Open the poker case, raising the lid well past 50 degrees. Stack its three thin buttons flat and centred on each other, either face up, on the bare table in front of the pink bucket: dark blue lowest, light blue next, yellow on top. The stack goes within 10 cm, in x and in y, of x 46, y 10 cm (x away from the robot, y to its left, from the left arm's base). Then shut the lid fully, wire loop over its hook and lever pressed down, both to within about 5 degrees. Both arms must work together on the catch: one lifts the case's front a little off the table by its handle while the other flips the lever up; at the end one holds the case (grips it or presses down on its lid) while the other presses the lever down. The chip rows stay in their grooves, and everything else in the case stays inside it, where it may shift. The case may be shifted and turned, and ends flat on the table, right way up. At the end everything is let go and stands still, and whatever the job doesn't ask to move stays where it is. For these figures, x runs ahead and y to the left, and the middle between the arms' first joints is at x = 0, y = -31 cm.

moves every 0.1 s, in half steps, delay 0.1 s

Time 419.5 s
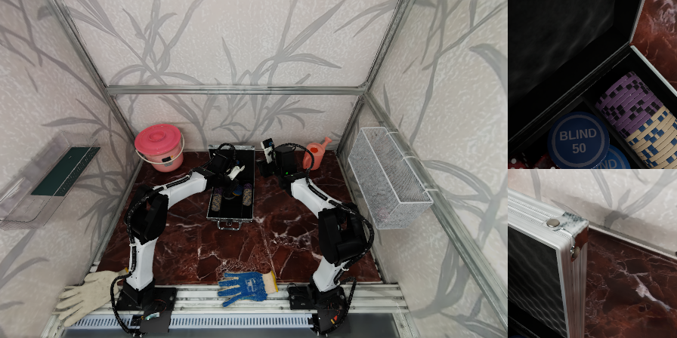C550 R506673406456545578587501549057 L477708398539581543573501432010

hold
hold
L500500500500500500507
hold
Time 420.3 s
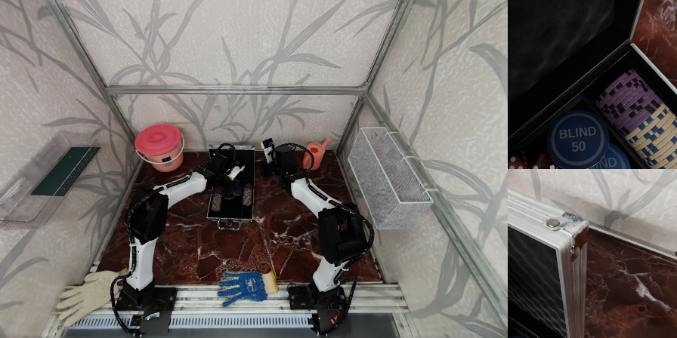C550 R506673406456545578587501549057 L477708398539581543573501432003

L501500502500500500507
hold
hold
L501500502500500500507
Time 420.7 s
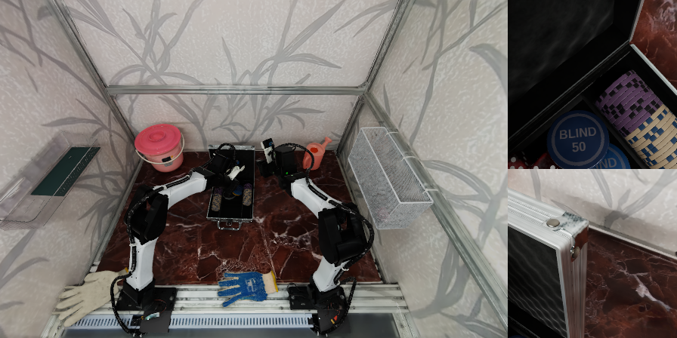C550 R506673406456545578587501549057 L477708398539581543573501432000

hold
hold
hold
L499504498
L502516506502500499540
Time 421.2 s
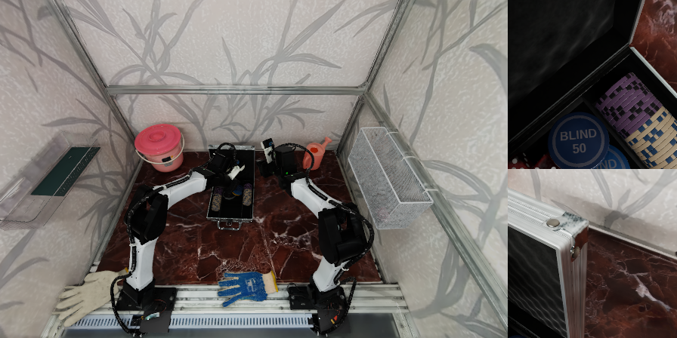C550 R506673406456545578587501549057 L477707398539581543573501432000

L502524512503500500540
L503530516506500501533
L501522514506500501512
L501514514507500499506
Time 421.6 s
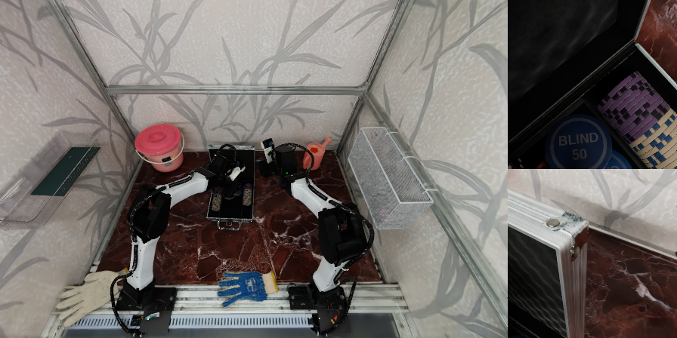C550 R506673406456545578587501549057 L477711399539582543573501432047

L500512513507500499500
L500516513507500499500
L500522513506502501500
L497526513506502501500
